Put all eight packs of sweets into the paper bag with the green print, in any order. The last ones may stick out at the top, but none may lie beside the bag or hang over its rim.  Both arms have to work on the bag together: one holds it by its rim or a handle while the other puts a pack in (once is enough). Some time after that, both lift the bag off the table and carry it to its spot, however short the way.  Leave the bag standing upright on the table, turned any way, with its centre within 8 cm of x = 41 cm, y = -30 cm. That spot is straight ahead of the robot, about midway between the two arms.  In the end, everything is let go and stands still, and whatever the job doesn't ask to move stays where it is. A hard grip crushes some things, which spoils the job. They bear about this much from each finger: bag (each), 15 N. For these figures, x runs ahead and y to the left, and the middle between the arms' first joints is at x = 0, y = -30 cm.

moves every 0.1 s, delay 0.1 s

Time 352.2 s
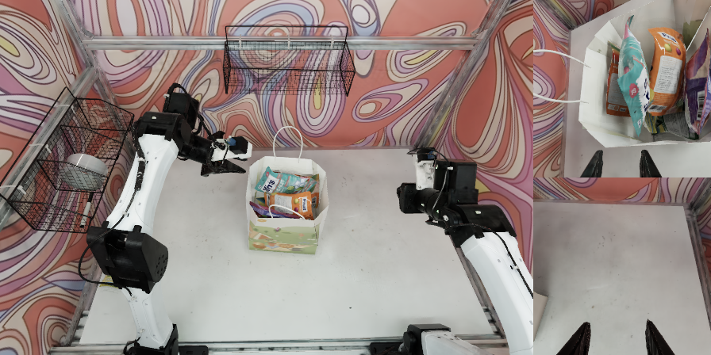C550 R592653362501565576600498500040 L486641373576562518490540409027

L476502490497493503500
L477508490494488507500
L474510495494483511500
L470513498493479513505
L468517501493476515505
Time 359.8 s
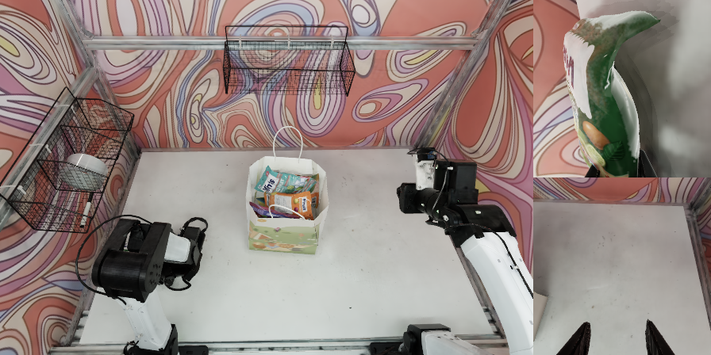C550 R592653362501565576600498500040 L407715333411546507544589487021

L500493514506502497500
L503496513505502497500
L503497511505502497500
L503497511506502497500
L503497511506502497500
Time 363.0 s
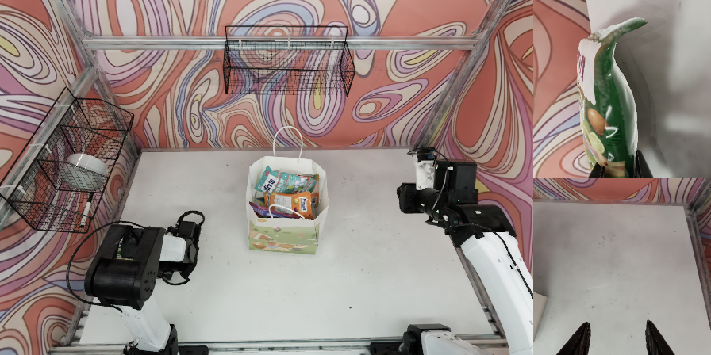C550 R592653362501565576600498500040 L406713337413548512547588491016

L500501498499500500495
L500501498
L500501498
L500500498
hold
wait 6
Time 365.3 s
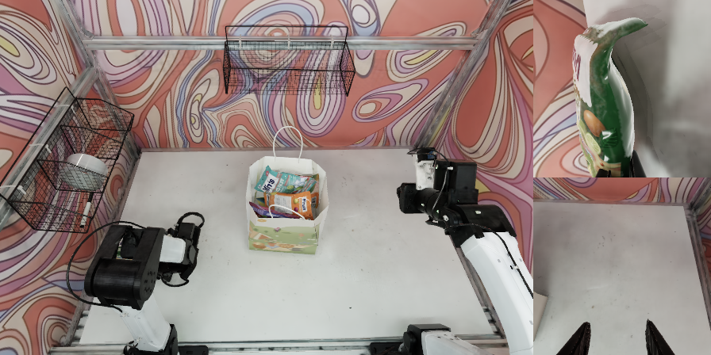C550 R592653362501565576600498500040 L406714336413548511547588489011

L499498503
L500498502
L500498502
L500499501
hold
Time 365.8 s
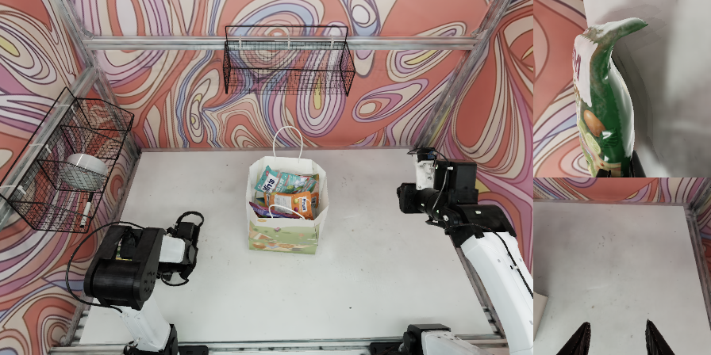C550 R592653362501565576600498500040 L406714337413548511547588490011

hold
hold
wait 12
L500488500
L501478500
L503458500
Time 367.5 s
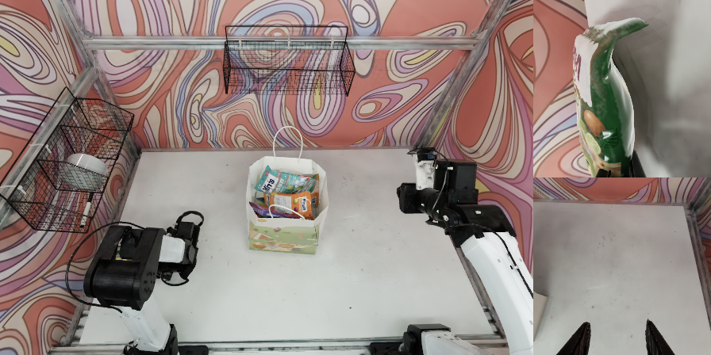C550 R592653362501565576600498500040 L406713337413548511547588491011

L504443499
L506436496497500501500
L506435492494500501500
L503459487491500502500
L501480485490500502500
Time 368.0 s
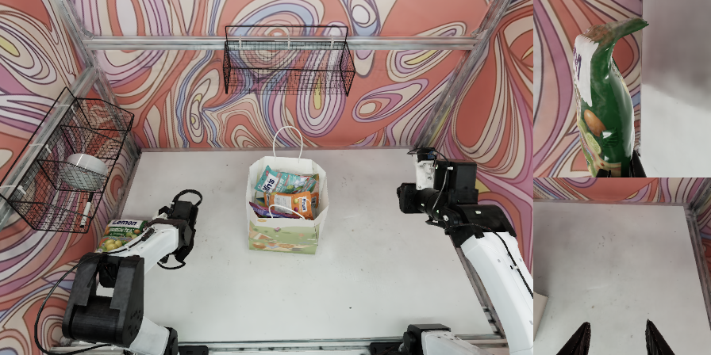C550 R592653362501565576600498500040 L408690341413548515548588498011

L500498484490500502500
L500501489493500501500
L500500493495500501500
L500500495496500501500
L500500496
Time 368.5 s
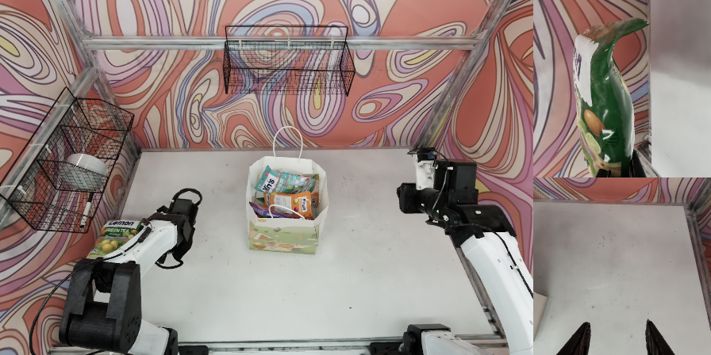C550 R592653362501565576600498500040 L408687338413548511547588493011

hold
hold
hold
hold
L506493504505499493500
L512486507509497486500
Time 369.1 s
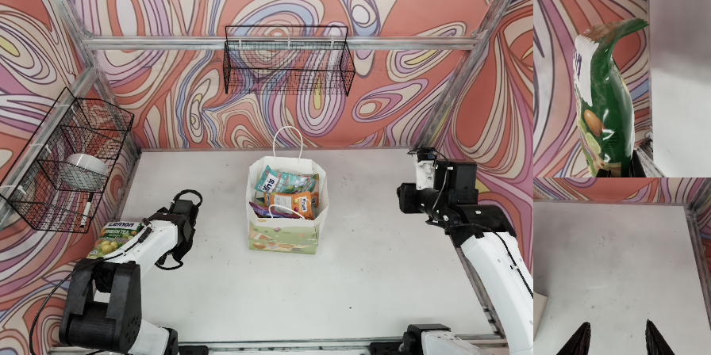C550 R592653362501565576600498500040 L408687337413548510547588491011

L517479511513495480500
L521478510515494475500
L523481506514494472500
L525485503512495471500
L526485503512495470500
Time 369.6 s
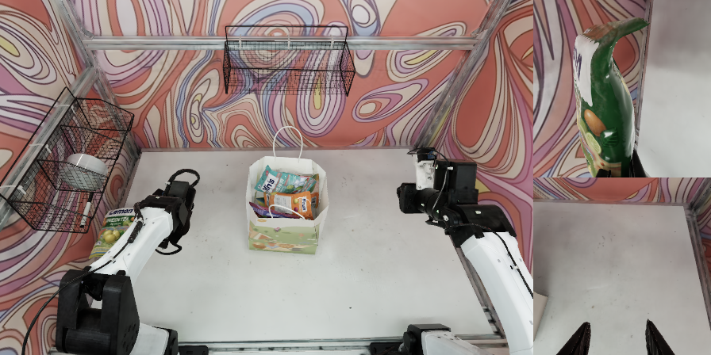C550 R592653362501565576600498500040 L413677342422561515562578508011

L527484504512495470500
L528482505513495470500
L527480505513494469500
L527479505514494469500
L528477505514494469500
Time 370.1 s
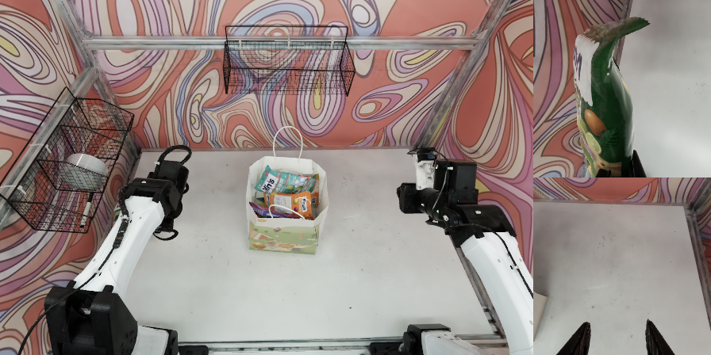C550 R592653362501565576600498500040 L420668345440577521580555525011

L530475506514495469500
L531473507515495469500
L532471507515495469500
L533471507515496468500
L533468508515496468500
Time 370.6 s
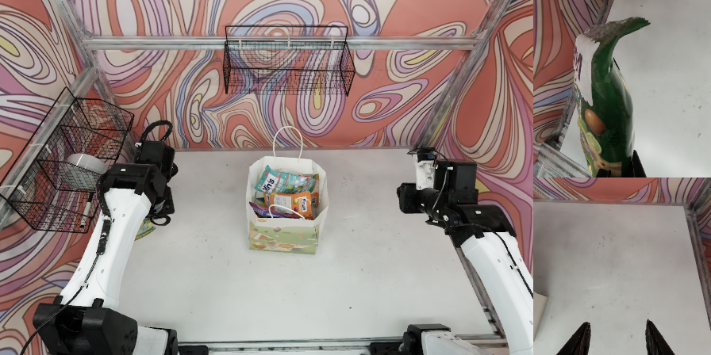C550 R592653362501565576600498500040 L427657348462587531588525540011

L534466509515496468500
L535464509515496468500
L536464510515497468500
L536464511514497468500
L536463512514498468500
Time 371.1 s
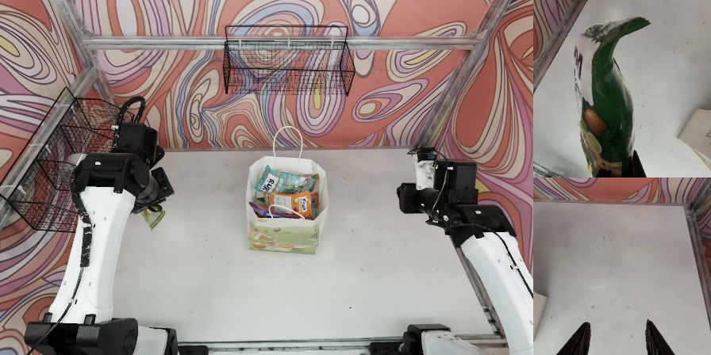C550 R592653362501565576600498500040 L435644350484588544586490550011

L537460513514498467500
L537458513514498467500
L538456513514498467500
L539454513514498467500
L540453513514499467500
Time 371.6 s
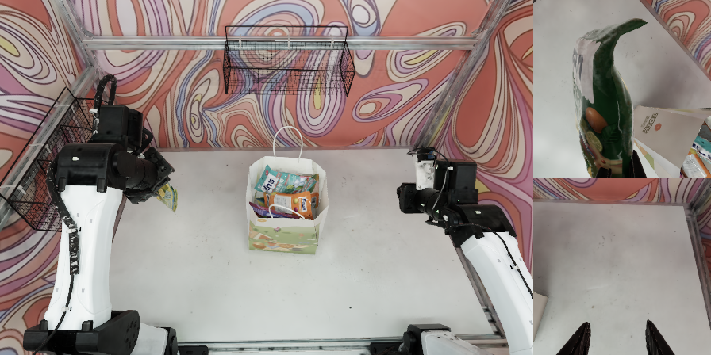C550 R592653362501565576600498500040 L443630352505583556572458555011

L541451513513499467500
L542450512512500466500
L545449512512501466500
L549451510510502465500
L551452509508502465500
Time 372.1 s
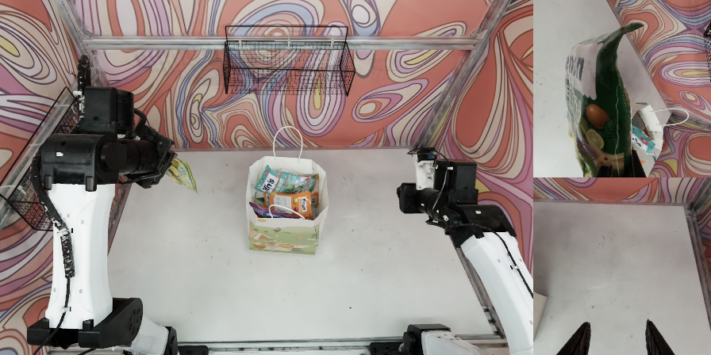C550 R592653362501565576600498500040 L453616356522571567548433556010

L555456509505502466500
L557461509503502466500
L546470507502504473500
L547475507500504474500
L550474508500504474500
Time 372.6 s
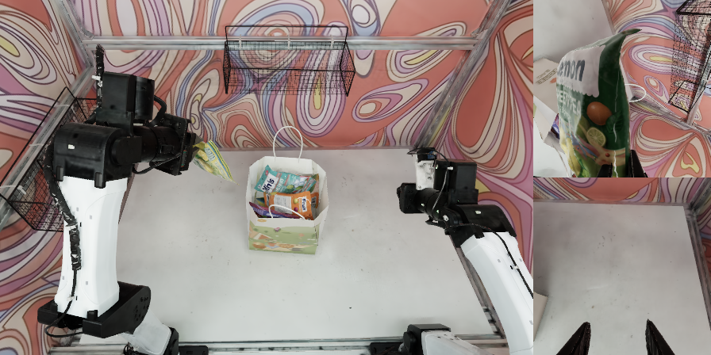C550 R592653362501565576600498500040 L468608357538564567522423560010

L548476506501505477500
L548477507499505477500
L545477508499504478500
L546478507499505479500
L536482504500506483500
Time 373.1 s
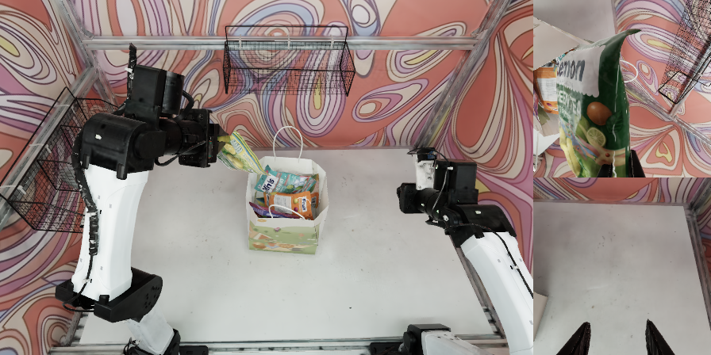C550 R592653362501565576600498500040 L482607359548562563505427568010

L531481503501506484500
L528479502502506485500
L531478501503507485500
L530480501503507486500
L527482501503507487500
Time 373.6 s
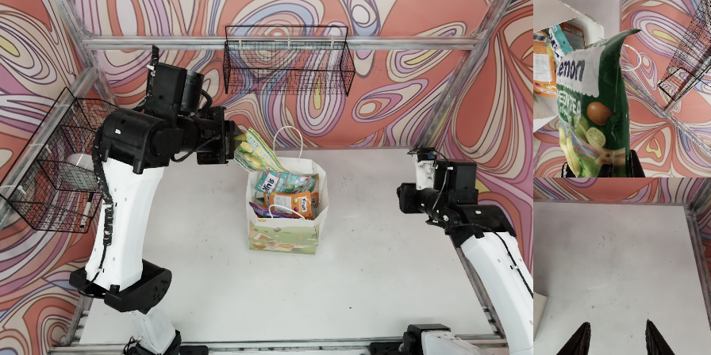C550 R592653362501565576600498500040 L489608360552562559497432573010

L525482502504508488500
L525481504504508488500
L526482504504508488500
L526481503504508488500
L522481500505509489500
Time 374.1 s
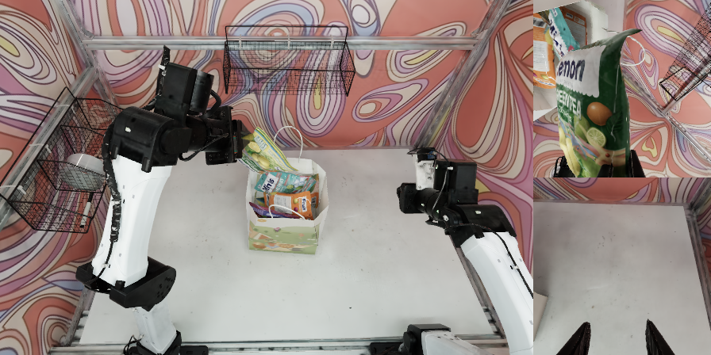C550 R592653362501565576600498500040 L493608360554562557493436576009

L519479500506509490500
L517479501507509491500
L517479500507509491500
L517481499506509491500
L517481499506509491500
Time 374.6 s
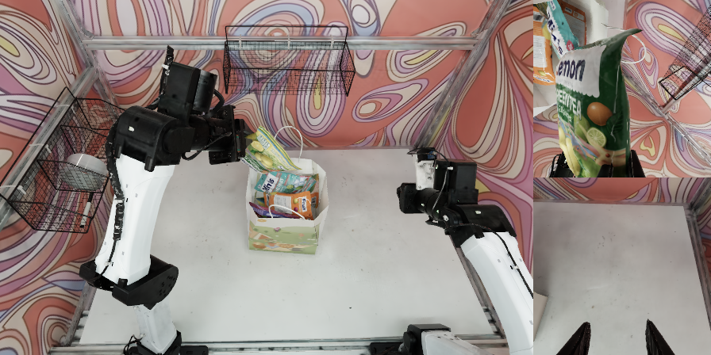C550 R592653362501565576600498500040 L494608361555561557491436576009

L516482499506509492500
L514484499506508493500
L511487499505506494500
L507491499503505496500
L503492496502503498500
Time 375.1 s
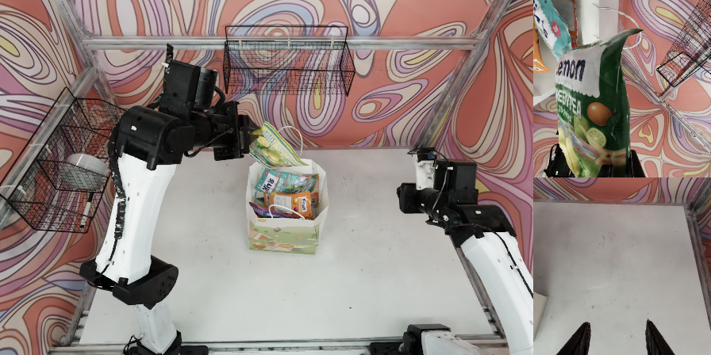C550 R592653362501565576600498500040 L498606362561556556492434575009

L500492495502501499500
L498498498
L499508501497500502500
L499509501497500502500
L499508501497499502500
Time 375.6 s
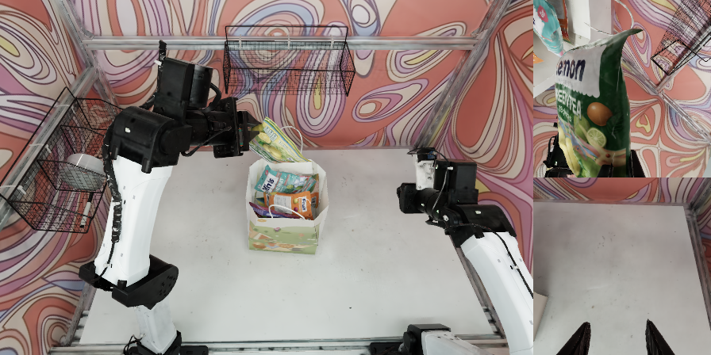C550 R592653362501565576600498500040 L498602360564552557492431572009

L499507501
L499505501
L499504501
L499503501
L499502502
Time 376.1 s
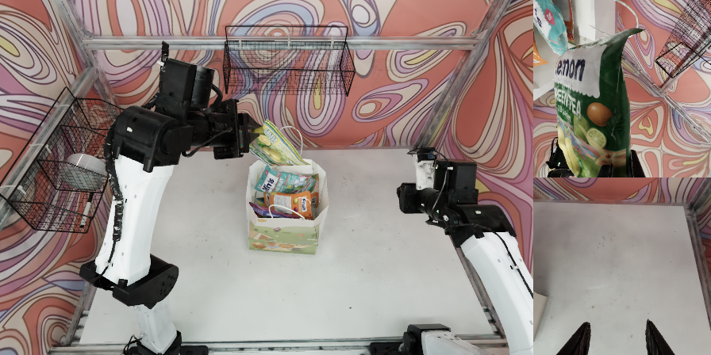C550 R592653362501565576600498500040 L498603360564554555492433574009

hold
hold
L499498500
L500497499
L500497499
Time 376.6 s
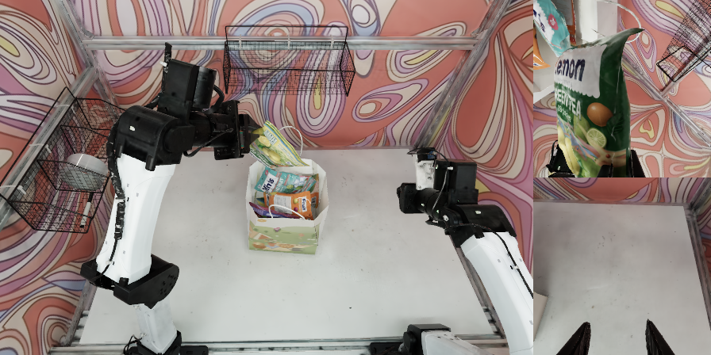C550 R592653362501565576600498500040 L498604361563555555493433574009

L500497499
L497494491505497504500
L495491482509493509500
L493491477510490513500
L488488477512488514500
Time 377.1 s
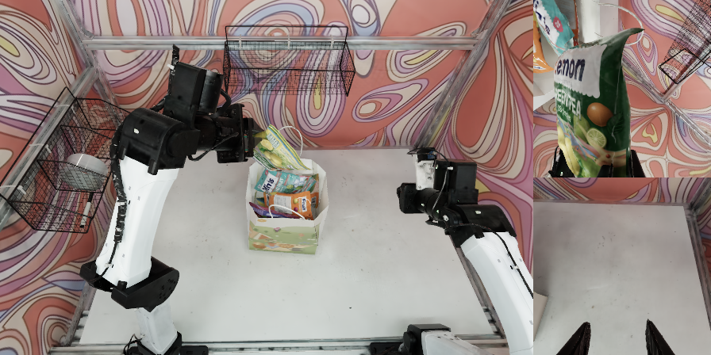C550 R592653362501565576600498500040 L500605358559557558495431573009

L487503491505489514500
L489521503498491514500
L495535512492494513500
L503547516488496514500
L507553517486498514500
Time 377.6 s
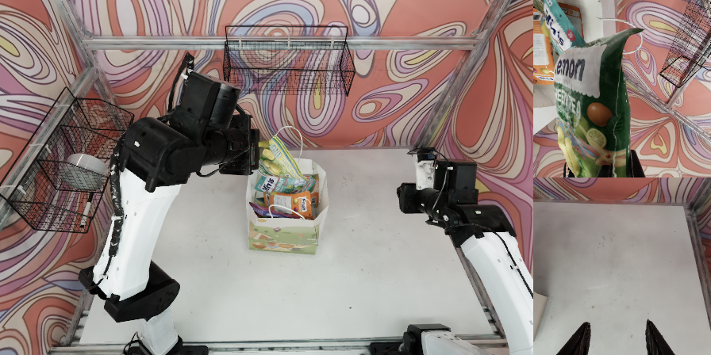C550 R592653362501565576600498500040 L500607354547561563500428570009

L509553516486499513500
L508548512487500512500
L506541509489500510500
L505535506490500509500
L501526502493500507500
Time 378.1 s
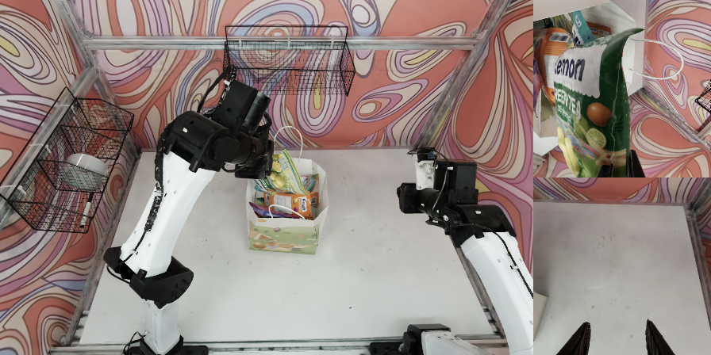C550 R592653362501565576600498500040 L504623360538575553508440580009

L501522501494500506500
L500520500495500505500
L500518501495500505500
L501518502495500505500
L501514502496500504500
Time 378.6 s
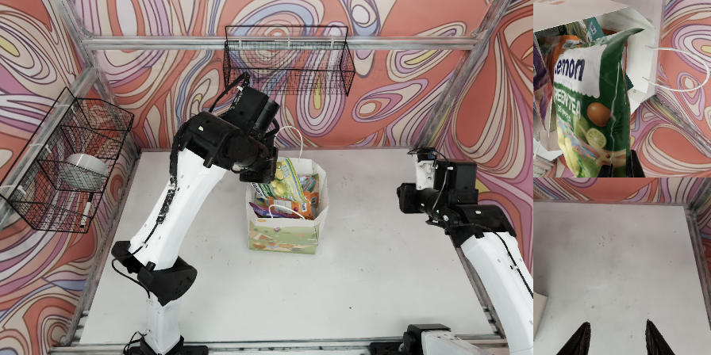C550 R592653362501565576600498500040 L505630361535580548511446583009

L501515502496500504500
L500515500496500504500
L500515500496500504500
L499514500496500504500
L499511500497500503500
